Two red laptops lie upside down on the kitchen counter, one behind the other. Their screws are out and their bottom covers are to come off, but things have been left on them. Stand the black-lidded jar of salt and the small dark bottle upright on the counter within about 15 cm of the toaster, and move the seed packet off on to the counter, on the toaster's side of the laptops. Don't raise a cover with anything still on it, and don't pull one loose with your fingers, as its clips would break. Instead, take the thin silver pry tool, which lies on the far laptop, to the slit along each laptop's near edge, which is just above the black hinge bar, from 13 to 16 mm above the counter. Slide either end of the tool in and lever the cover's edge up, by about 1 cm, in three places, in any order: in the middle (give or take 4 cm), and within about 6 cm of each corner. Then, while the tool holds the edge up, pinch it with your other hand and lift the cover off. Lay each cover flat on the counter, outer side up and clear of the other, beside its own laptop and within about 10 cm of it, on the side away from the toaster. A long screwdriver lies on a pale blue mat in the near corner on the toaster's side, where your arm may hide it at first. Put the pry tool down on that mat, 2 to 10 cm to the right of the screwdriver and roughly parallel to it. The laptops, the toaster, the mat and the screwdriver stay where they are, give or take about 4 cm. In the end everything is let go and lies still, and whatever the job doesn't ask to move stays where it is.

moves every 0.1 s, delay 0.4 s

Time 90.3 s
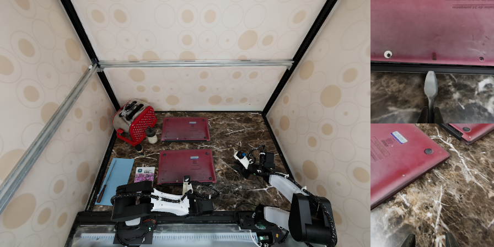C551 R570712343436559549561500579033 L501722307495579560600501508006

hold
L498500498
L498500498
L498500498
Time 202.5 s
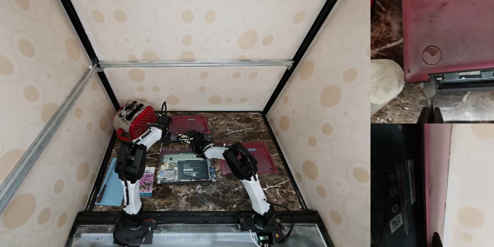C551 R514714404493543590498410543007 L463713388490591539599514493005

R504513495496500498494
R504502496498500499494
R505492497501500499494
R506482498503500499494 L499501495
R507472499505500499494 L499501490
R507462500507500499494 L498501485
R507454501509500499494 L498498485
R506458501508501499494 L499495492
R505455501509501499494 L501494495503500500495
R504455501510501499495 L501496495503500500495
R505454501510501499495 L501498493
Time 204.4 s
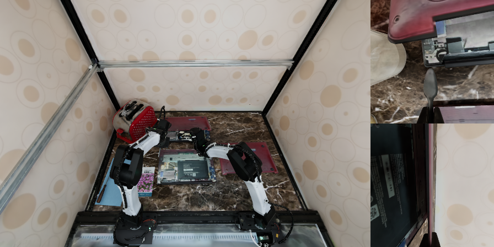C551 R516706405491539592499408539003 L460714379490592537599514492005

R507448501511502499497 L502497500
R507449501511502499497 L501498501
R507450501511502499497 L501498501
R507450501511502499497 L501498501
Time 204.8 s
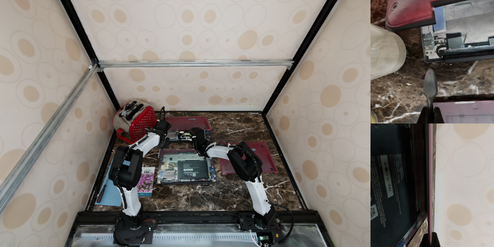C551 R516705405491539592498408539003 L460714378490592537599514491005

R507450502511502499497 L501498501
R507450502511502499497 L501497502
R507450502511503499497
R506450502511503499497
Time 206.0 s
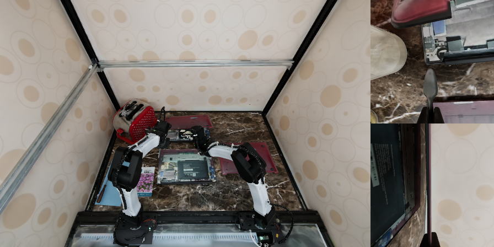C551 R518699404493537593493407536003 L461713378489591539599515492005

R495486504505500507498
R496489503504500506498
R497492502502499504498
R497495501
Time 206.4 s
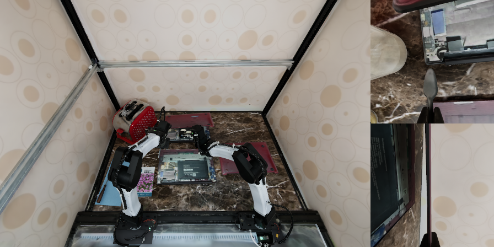C551 R519696404495534594492406533003 L461713378489591539599515492005

R498497500
R497499500
R498500500
hold
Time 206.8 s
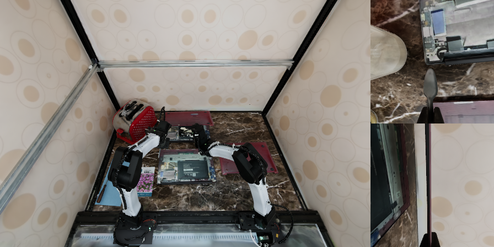C551 R518693405494530595496405530003 L461713378489591539599515492005

hold
hold
hold
hold
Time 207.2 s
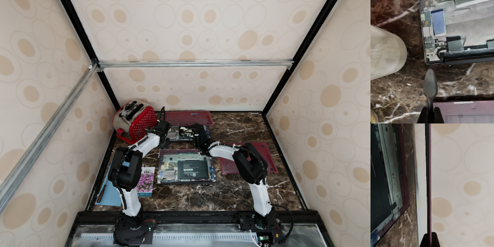C551 R518693405493530595497405530003 L461713378489591539599515492005

hold
R511499501 L500500487
R522499501 L499499475
R534500501 L498498463
R542503501500501498498 L498495460
R539506500 L498495464
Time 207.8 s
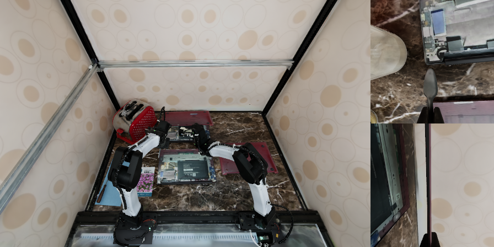C551 R517693405492530595497405530003 L461713378489591539599515492005

R536508499 L498496464
R534508498499499498498 L498498463
R532507498 L497500463
R536505499 L494499462
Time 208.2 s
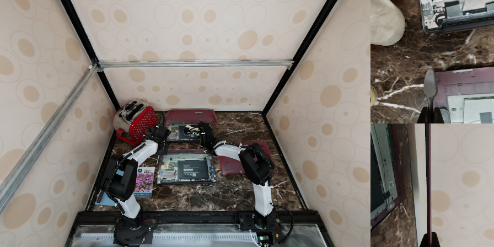C551 R528690406494529595499404529003 L460712365490592538599515491005

R539505498 L491500460500498500495
R533507498 L491501465
R534508498499498498498 L485502468499497500495
R534509498499497498498 L479503472499497500495
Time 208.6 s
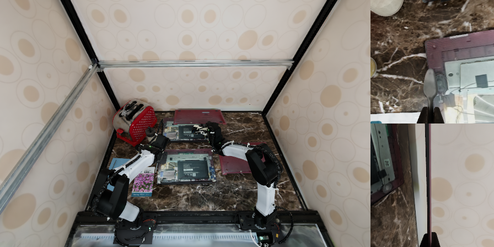C551 R540690407495530595500405530003 L460711353491591540599514491005

R529510497499497498498 L478504476498498500495
R532510497499497498498 L471504481498498499495
R535509498499498498498 L466504486
R529510497499497498498 L469506488497501498495
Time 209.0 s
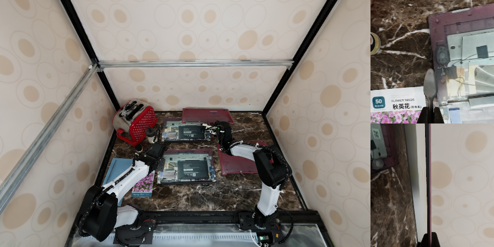C551 R553689407496529596501404529003 L457709342492590542599512492005

R530510497499497498498 L469506491497503497495
R530511497499497498498 L469506494498504496495
R528512497499497498498 L468507496498504496495
R531512497499497498498 L468506498500506495495
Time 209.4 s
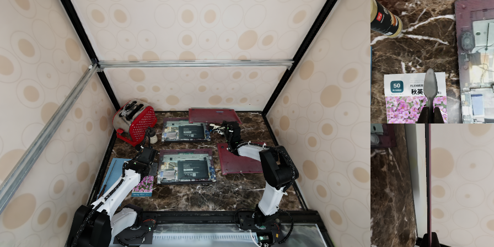C551 R565689408497530595501405530003 L447708337490590543599512499005

R532513497499497498498 L469504501501507495495
R529513496499496498498 L471503503502507494495
R531513497499497498498 L471503505503508494495
R532513497498496498498 L469503506503508494495
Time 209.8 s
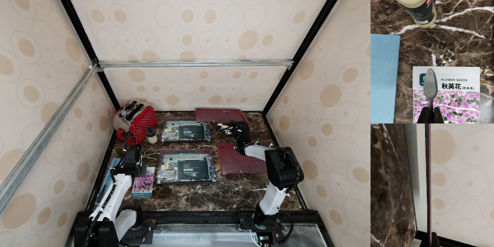C551 R576690408498529596501404529003 L433709334490590542599510504005

R528513496498496498498 L472501508504508495495
R530515496498496498498 L474499512505508496495
R527517496498496498498 L478498515506509497495
R524518497498496499498 L479500514506508498495
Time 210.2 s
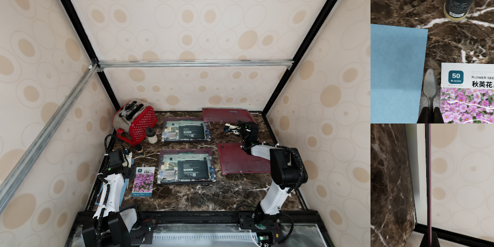C551 R589690409499529596501404529003 L420711332493591541600505506005

R514519497497496499498 L486499513506507499495
R510521498496496499498 L490499512505506499495
R509522499496496499498 L491498512505505499495
R509523499496496499498 L490500511505504498495
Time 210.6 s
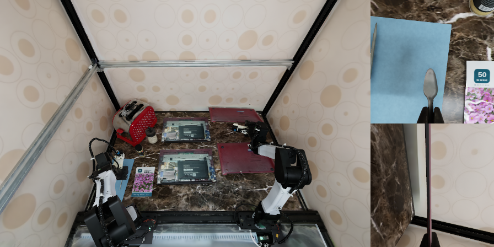C551 R601690409500528596501404528003 L411713331496591540600502505005

R509524500496496499498 L490500511504504498495
R509524501496497499498 L492499511504504498495
R507524501496497500498 L492498511504503499495
R505524502495497500498 L493498510505503499495
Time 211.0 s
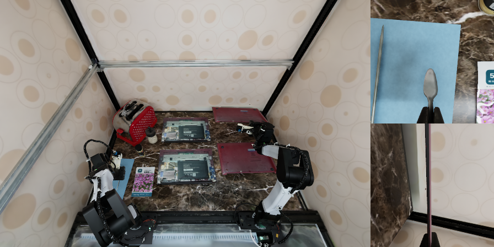C551 R606689408499527596501404527003 L408714332497591541600502503005

R506523502496497500498 L493499510504503498495
R507523503496498500498 L493500510504503498495
R504524502495498500498 L495499510504503498495
R501524502495498499498 L496497510504502498495
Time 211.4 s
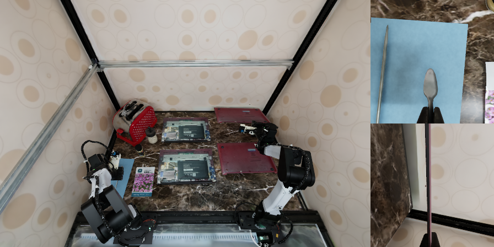C551 R610689408499527596500404527003 L405715332498591541600501502005

R498523502495498499498 L498496509504502498495
R498523502495498500498 L498496509504502498495
R498524502495498500498 L498497509504502498495
R498524502495498500498 L498497509504502498495
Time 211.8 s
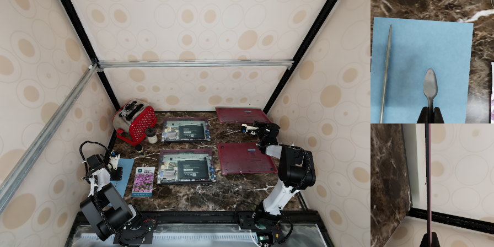C551 R612690408499526596500404526003 L404716332498591542600502502005

R498521501496498500498 L499497508503502498495
R499514500497499500498 L500498505502502499495
R499505500 L500499503
hold
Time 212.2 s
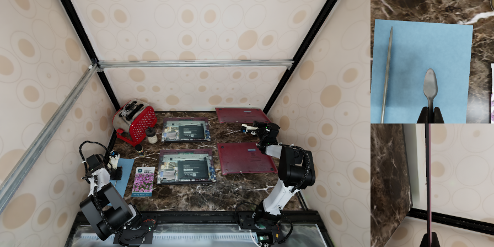C551 R612691408498527596500404527003 L404716333498590543600501501005

hold
hold
hold
hold
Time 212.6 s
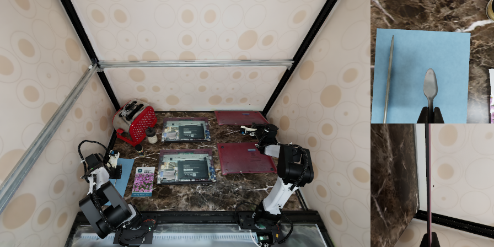C551 R612695408497530595500405530003 L403715335500589545600500499005

R500508500500499500498 L500504499
R500515500 L500507499
R500522499499498501498 L500510499
R500525498 L501513498
R500525497498498501498 L502515497
R500525496 L504517495
